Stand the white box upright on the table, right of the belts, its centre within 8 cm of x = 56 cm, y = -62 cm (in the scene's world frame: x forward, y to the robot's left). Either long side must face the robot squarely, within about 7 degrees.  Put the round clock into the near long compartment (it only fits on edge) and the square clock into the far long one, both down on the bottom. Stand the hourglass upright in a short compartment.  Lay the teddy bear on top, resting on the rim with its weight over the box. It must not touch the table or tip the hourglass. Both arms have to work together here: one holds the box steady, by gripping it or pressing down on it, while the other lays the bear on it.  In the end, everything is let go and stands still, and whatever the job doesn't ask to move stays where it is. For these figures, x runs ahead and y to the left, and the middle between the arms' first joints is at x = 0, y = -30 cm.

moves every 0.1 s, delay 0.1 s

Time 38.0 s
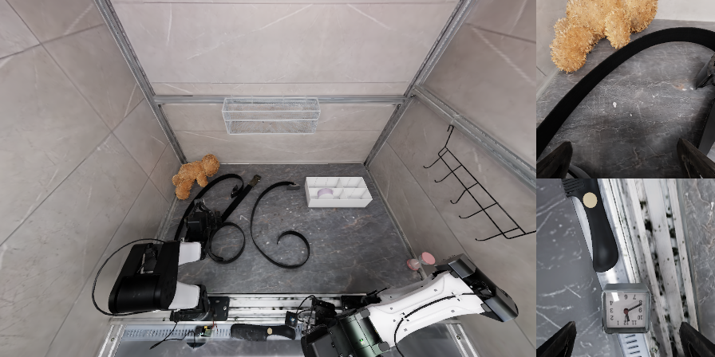C550 R537684250477597508524498597093 L429684351475551582597505526094

R492515500
R494514500
R495515500
R496511501
R495508500
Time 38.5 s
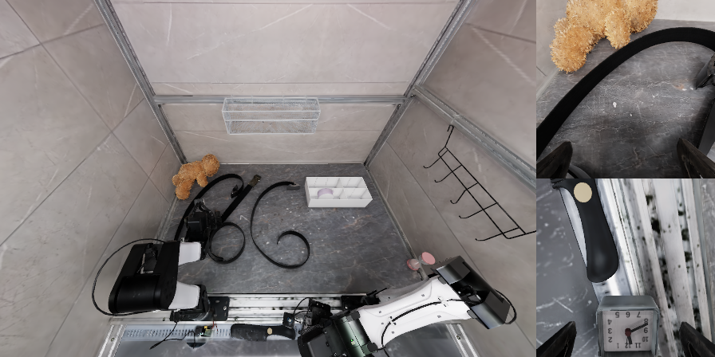C550 R536691250477597508524498597093 L429684351475551582597505526094

R494506500
R496508501
R497509501
R498509501
R497508501
